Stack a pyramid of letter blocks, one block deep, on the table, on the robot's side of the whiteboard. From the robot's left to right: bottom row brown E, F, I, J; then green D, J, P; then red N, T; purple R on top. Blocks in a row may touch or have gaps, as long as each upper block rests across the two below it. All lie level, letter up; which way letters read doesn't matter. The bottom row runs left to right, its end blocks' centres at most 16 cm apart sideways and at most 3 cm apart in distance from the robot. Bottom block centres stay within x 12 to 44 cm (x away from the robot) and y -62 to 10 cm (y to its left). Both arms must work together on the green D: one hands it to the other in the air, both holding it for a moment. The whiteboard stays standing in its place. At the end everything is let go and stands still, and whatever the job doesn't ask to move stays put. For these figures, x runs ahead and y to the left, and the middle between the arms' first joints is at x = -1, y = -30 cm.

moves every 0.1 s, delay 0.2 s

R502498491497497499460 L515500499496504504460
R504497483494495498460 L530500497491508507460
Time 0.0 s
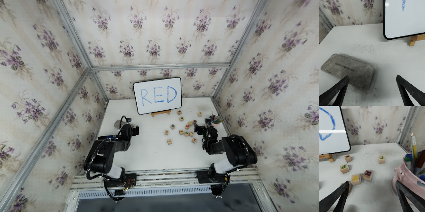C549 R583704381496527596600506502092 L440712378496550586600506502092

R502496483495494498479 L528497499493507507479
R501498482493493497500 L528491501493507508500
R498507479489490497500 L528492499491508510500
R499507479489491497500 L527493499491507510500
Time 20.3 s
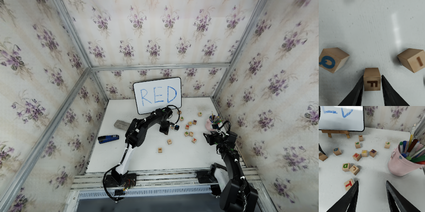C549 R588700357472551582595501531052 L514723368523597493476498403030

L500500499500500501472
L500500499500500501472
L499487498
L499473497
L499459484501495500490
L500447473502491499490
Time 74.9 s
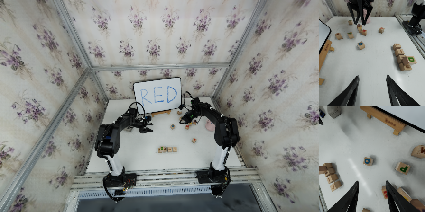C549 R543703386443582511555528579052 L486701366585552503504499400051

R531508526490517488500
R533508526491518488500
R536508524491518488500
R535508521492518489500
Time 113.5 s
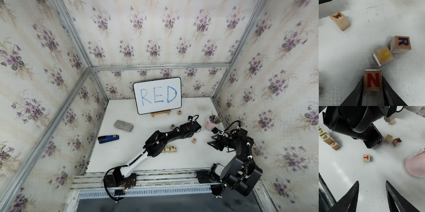C549 R588700342446570547567501575051 L559726382516573567597502475029

L477445473494526499490
L486456482496520496490
L487467482496521496490
L486474477496524496490
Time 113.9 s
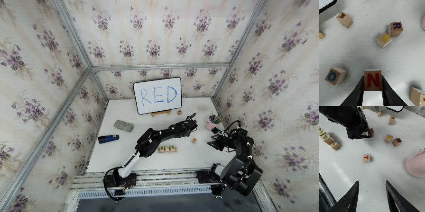C549 R588700342446570547567501575051 L549716372521580556589508456029

L486479479496520497490
L486471479498522494490
L487466478499524492490
L488470480499520492490
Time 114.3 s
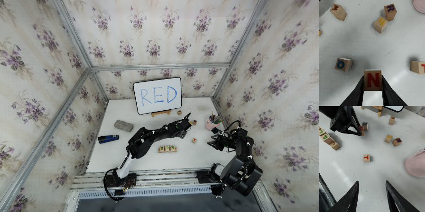C549 R588700342446570547567501575051 L541714365528584546579507440029

L488469479499522491490
L487470477500524490490
L488475479499521492490
L487473477500522491490
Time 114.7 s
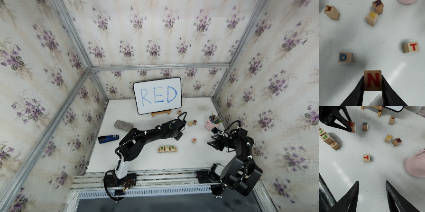C549 R588700342446570547567501575051 L534711359537585538567504426029

L486471475501525489490
L486476476500521491490
L485474475501522489490
L485474473502525488490
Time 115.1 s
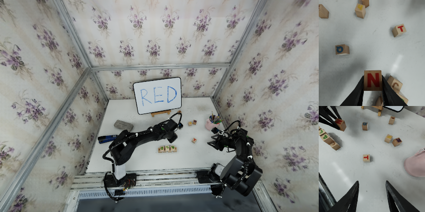C549 R588700342446570547567501575051 L526709351545585528552501415029

L486478474501522490490
L485477474502523488490
L485477472502524487490
L485481472501521488490
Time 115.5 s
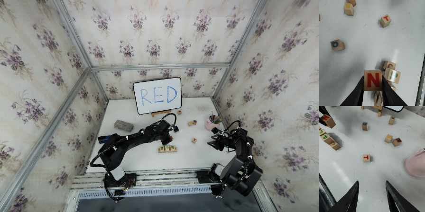C549 R588700342446570547567501575051 L519706345553583519536499407029

L488482475502520488490
L491485476502519488490
L490488477502517489490
L493487480502515489490
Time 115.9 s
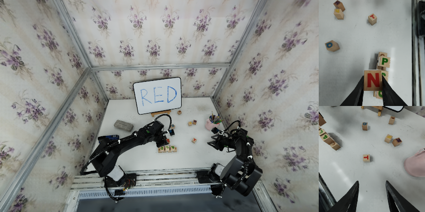C549 R588700342446570547567501575051 L512705339560579511520499402029

L498484485502512489490
L502486489501509490490
L504489492501507491490
L504492494501505492490
